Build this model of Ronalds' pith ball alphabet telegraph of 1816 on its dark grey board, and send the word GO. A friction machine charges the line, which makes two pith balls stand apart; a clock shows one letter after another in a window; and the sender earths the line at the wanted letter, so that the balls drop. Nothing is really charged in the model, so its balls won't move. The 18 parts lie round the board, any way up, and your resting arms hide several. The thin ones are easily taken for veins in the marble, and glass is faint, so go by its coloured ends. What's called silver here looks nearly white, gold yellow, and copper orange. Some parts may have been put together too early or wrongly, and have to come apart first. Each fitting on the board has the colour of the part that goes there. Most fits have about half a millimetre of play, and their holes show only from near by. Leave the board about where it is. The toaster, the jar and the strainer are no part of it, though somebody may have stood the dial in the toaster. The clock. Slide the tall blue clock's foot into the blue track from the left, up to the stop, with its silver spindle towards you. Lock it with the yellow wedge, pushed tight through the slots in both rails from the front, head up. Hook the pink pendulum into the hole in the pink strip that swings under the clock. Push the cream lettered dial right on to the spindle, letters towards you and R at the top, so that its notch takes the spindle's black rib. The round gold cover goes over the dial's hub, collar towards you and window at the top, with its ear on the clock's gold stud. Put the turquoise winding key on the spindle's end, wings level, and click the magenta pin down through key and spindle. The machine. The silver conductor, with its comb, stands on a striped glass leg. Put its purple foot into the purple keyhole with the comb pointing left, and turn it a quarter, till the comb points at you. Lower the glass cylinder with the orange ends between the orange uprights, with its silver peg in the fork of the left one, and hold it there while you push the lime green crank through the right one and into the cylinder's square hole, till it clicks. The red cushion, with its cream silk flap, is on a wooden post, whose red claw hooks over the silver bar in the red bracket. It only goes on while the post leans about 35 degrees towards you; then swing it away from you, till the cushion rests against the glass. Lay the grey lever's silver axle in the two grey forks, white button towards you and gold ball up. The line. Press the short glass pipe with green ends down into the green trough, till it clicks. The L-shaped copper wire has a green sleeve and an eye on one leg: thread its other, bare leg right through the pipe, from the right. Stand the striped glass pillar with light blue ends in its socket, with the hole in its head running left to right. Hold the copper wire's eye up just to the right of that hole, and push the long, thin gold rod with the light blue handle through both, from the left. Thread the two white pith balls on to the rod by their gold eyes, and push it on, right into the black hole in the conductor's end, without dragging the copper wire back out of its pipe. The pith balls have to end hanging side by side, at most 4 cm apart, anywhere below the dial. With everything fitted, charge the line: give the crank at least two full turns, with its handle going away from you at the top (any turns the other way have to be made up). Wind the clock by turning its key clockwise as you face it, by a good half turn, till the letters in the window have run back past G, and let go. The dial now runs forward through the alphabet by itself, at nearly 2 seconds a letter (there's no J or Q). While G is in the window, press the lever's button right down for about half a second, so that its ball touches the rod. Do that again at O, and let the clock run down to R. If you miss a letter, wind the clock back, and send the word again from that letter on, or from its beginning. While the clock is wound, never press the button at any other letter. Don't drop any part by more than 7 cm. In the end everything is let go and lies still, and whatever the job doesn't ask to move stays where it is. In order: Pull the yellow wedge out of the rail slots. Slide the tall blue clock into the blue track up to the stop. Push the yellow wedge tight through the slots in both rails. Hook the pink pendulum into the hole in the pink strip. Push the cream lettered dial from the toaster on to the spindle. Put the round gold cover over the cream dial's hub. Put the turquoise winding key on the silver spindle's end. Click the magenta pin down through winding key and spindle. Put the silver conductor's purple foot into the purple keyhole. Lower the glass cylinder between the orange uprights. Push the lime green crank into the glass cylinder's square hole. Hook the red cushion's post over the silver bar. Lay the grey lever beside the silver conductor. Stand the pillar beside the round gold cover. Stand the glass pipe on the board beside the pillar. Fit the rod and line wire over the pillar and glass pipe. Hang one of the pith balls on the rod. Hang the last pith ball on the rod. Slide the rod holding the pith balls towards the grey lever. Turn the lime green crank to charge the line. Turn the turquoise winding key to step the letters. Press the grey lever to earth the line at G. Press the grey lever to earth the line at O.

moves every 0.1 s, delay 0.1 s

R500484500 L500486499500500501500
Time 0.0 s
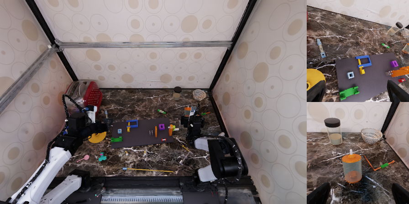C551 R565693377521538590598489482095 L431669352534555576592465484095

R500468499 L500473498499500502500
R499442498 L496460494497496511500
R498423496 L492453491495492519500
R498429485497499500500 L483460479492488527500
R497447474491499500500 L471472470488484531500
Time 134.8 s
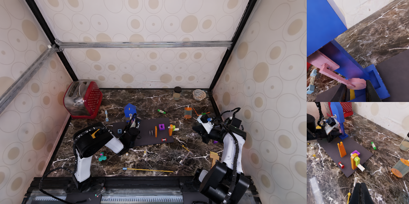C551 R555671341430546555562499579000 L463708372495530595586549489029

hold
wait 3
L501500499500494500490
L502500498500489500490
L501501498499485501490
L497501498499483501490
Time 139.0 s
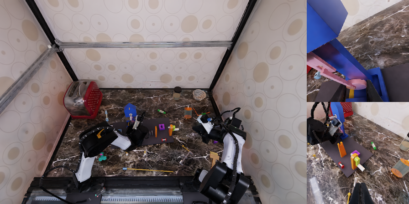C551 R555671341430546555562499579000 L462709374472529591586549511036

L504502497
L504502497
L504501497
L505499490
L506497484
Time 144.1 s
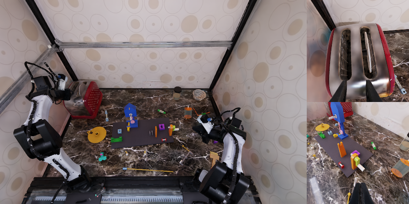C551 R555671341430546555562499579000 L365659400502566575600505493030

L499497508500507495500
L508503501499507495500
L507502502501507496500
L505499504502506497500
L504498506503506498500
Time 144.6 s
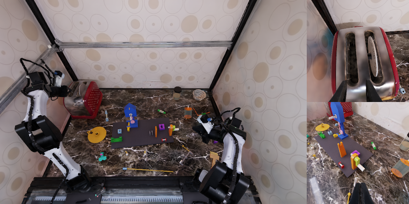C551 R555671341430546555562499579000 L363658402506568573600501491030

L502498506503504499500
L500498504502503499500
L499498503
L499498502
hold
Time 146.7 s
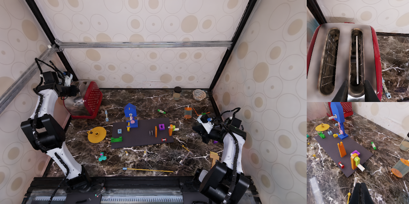C551 R555671341430546555562499579000 L374663406507571570600492499026

L499496498501496501500
L499495498501497501500
L500495498501497501500
L500495498501497501500
L500495498
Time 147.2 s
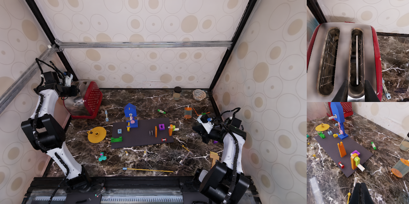C551 R555671341430546555562499579000 L374664406506571570600492500026

L501494498
L500493499
L500494500
hold
hold
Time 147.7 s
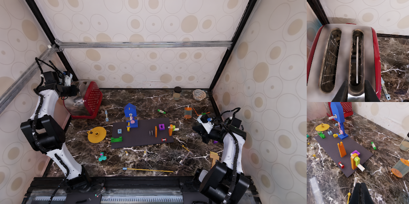C551 R555671341430546555562499579000 L374662405504570571600493502026

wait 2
L500507505
L501512510
L501512510
L501517512
L499522513
L498525514497499498500
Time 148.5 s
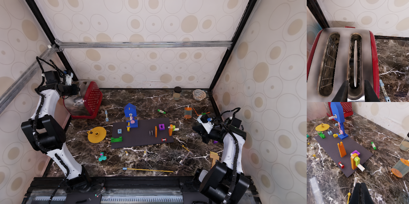C551 R555671341430546555562499579000 L375661407503569572600493502026

L498522511497500498500
L498519510
L498515510
L498514512
L499516513
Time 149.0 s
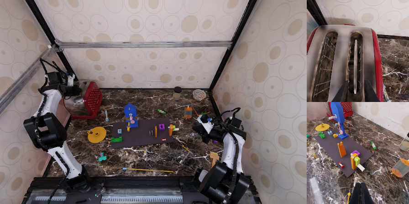C551 R555671341430546555562499579000 L375666410504570571600492502026

L499516513
L498512510
L497508509
L497505507
L497506507
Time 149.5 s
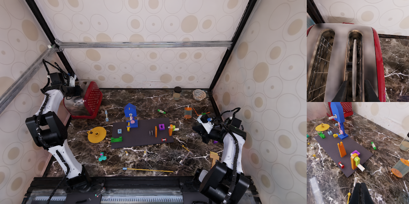C551 R555671341430546555562499579000 L375668411505570571600492502026

L497507506
L497507506
L498507505
L499505503
L499501501
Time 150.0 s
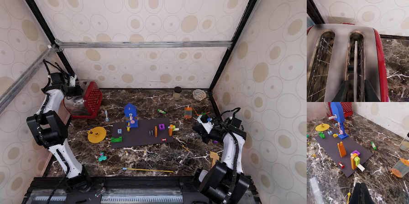C551 R555671341430546555562499579000 L375670413505571571600492502026

hold
hold
L500501500500499500474
L500502499499499500474
L500502499499500500491
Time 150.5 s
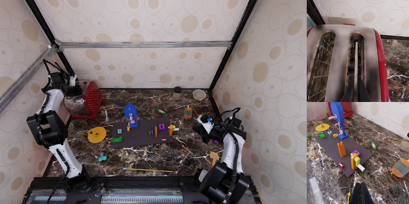C551 R555671341430546555562499579000 L374670413504570571600492502006

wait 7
L501499499500500502498
L502496499500500504498
L503494499500500505498
L504491499500501506498
L504489498500501506498
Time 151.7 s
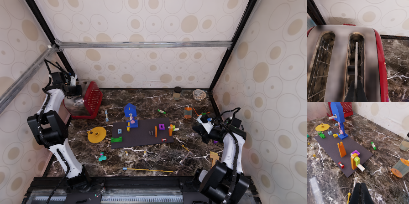C551 R555671341430546555562499579000 L375670413502571571600494503003

L503488497500501506498
L502485497501501505498
L501482498501501504498
L501481498502501503498
L501480499502501502498
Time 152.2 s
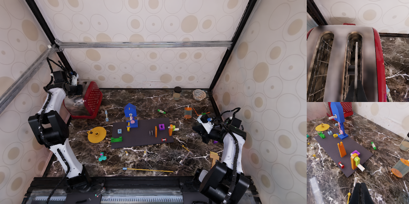C551 R555671341430546555562499579000 L376668413499572569600499503003

L502483498
L502485498
L502485498
L502487498
L502488498
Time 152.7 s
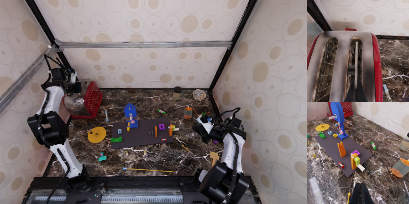C551 R555671341430546555562499579000 L375663413498572570600499503003

L502488499
L502489499
L502490499
L502493499
L502495499
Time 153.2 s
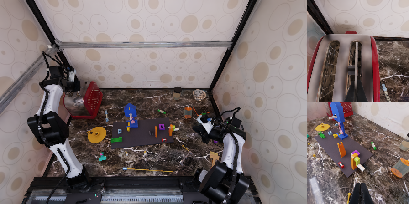C551 R555671341430546555562499579000 L375660413498571570600500503003

L502497499
L502497500
L502496500
L502495500
L501496500
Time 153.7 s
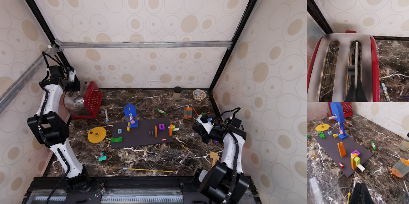C551 R555671341430546555562499579000 L376660413499572569600500503003

L501496500
L500496500
L501496500
L501496500
L501497500
L501497500
L501497500
L501497500
L500498500
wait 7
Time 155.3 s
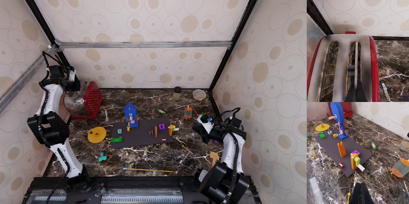C551 R555671341430546555562499579000 L376659413499572570600500502003

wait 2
R493498501507493498514 L501492497499500500498
R485496502515487497509 L502486495498500499498
R472494503523479496511 L502479495
R461493504528474496500 L501482495497500499498
R456493503531472495509 L501492496494500498498
R455492503532472495506 L501503497492500497498
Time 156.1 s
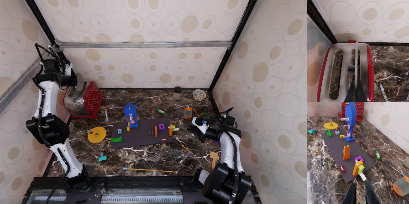C551 R546670341421540547543481588014 L376645412498567574600502502003

R456490504533472495509 L502509497491501498498
R456489504534472496506 L502510496491502498498
R456490505534472496509 L503505494493506502498
R456493505533473496506 L504500492495511506498
R453495505533473496508 L517503478496519512498
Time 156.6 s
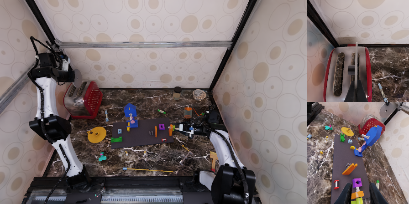C551 R527668341409532527506447585028 L377638412499567574600504498003

R450493506534473496505 L529505466496526516498
R444493508534474496500 L541509449496530519498
R439494510534475497500 L548495443502534522498
R443500507528480497500 L553494441504536523498
R449505505521485498500 L552499443504536523498
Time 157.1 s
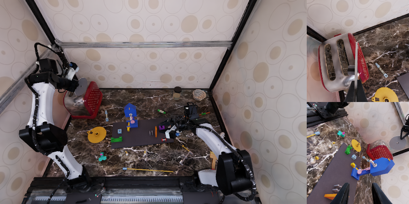C551 R504668339405530499475423558034 L390640393509573567592520467003

R469504507514493498500 L550511447502535523498
R484500510510498499500 L549521448499535523498
R495496512508501500500 L550524450499535523498
R498496511506502500500 L549525450499534524498
R499497509505502500500 L547527451498533524498
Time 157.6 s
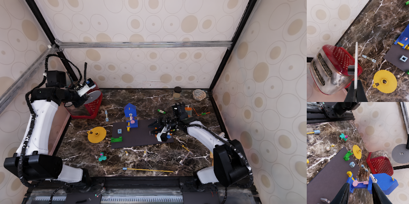C551 R494670338406532491468417546034 L413641370521574564559543431003

R499498508504502500500 L546528452497532525498
R499498507503501500500 L544530456497531525498
R499499505 L544533458496531526498
R499500503 L542534461496530526498
L542533464497530527498
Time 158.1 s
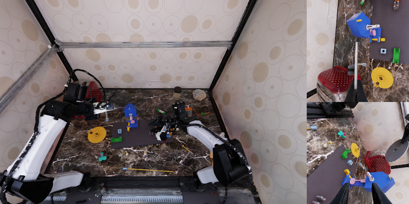C551 R494669340406532494468415543034 L437646352529579554508555417003

L540533468498530527498
L540532471498530527498
L539534477498530528498
L540534480498531529498
L540528484500532528498
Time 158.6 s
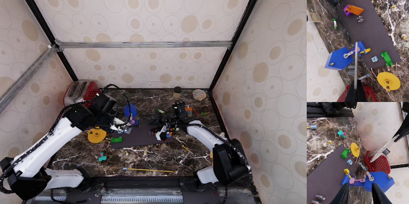C551 R494669341406532494468415543034 L459655339528587541454550426003

L540523487501533527498
L537521491501533527498
L534521493501533528498
L524519496501527524498
L515516498500522521498
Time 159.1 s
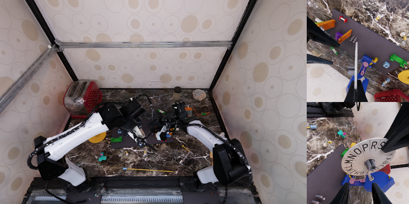C551 R494669341406532494468415543034 L480660334521592532416534457003

L501513499500513516498
L493510499499507512498
L489511498499503510498
L489511498498501509498
L490511499498500508498
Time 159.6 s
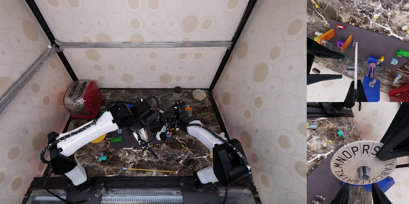C551 R494669341406532494468415543034 L485661334517594530408526472003

L491510499498499507498
L493510499499499506498
L495508500499500505498
L496505500499500503498
L497504500
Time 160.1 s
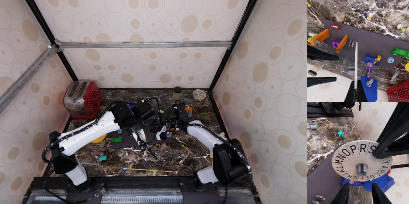C551 R494669341406532494468415543034 L483663333512595530406521471003

L499502499
hold
hold
R494502499499501500500
R487503499
R488503500
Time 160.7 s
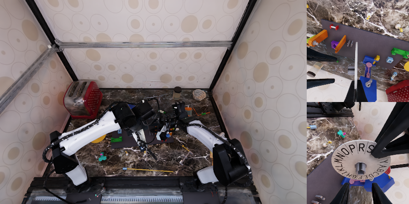C551 R493670341405532494469415543034 L482664333511595529406520472003

R486503501499502500500
R487503503499503500500
R487504502
R490503503
R492502504
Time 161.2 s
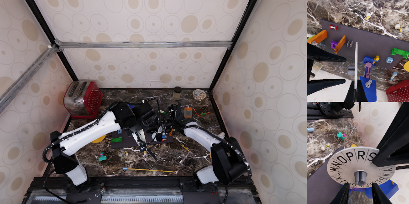C551 R488671339405532493468416544034 L482664333511595529406519472003

R491502503
R490503502
R489504501
R491503502
R494502503
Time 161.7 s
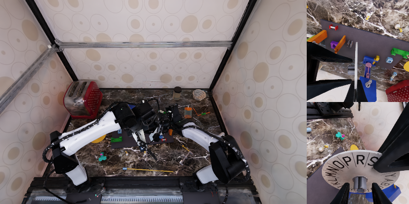C551 R485672339405532493469416545034 L482664333511595529406519472003

R496501503
R498501503
R498501502
R498501501
R498501501
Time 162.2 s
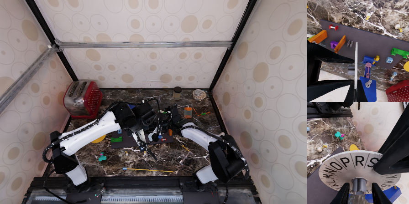C551 R484672340405532494469416545034 L482664333511595529406519472003

hold
hold
hold
R500500500500500500473
R500500500500500500473
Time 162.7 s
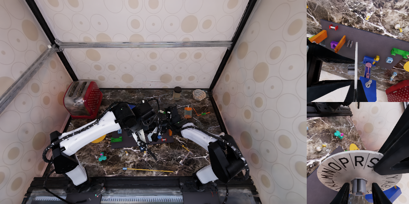C551 R484672340405532495469416545028 L482664333511595529406519472003

R500500500500500500486
R500498500500499500489
R500498500500499500489
R500498500500499500489
hold
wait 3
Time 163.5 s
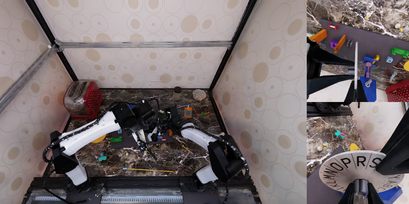C551 R484673340406533495469417545019 L482664334510595530406519471003

hold
hold
hold
hold
hold
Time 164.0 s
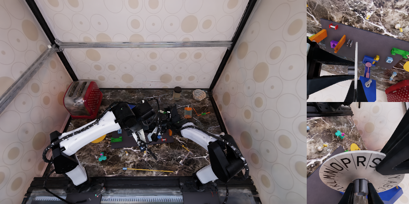C551 R484673340406533495468417545019 L482664333510595529406519471003

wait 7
L500500500500500500514
L500500500500500500512
L500500500500500500509
hold
R500502502
R500502502
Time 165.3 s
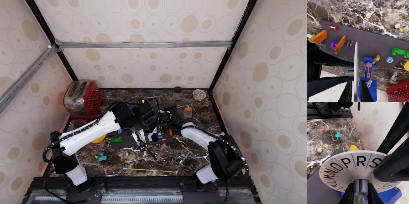C551 R484672340405532493469416545019 L482664333511595529406519472014

R500502502 L499489497
R501502502 L497479494
R501502502 L496469491
R501502501 L494467489
R500502501 L494481491499498502500
R500502501 L493495494498497504500
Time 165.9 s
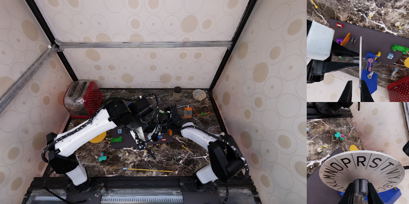C551 R484672340405532494469416545019 L482653332515594531406523474014

R501502501 L494504497498497505500
R501502500 L497504499499497504500
L499502501
hold
L499500502
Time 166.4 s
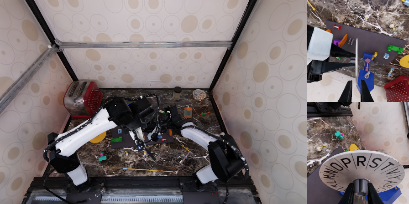C551 R484672340406532495469416545019 L481653330511595529406519472014

hold
hold
hold
hold
hold
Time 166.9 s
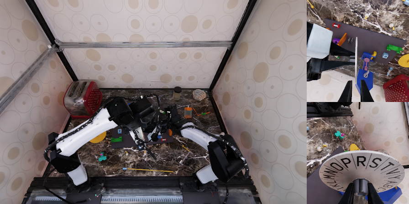C551 R484672340406533495469416545019 L481653330510595529406519470014

hold
R497493507498510506490 L496491497497494493500
R494487515494520512490 L492483494494488487500
R492485518490530518490 L482480495492481479500
R488477520489535522490 L473477496491477472500
R488476521488539525490 L464485497491474468500
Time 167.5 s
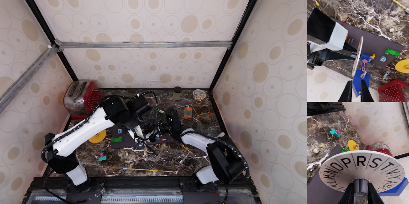C551 R483677341404528508482421558019 L478651330515595527413526459014

R490476522486542526490 L465492499490473466500
R493479523486544527490 L468502502490474466500
R495483523484545526490 L471505506490475465500
R498490522483545525490 L473507507491476465500
R501493522483546525490 L473506508492476464500
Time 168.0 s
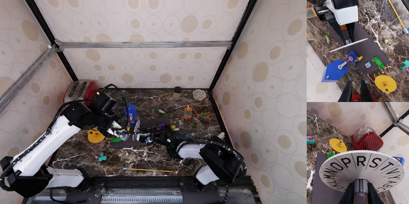C551 R477678341412515544525436573019 L457653330536590527449543425014

R502496521483547524490 L473506508493477464500
R503498519483547523490 L473507509494477465500
R502496520484547523490 L472508509494478465500
R501493520484547524490 L472508510495478466500
R502499521484546522490 L470508510496478466500
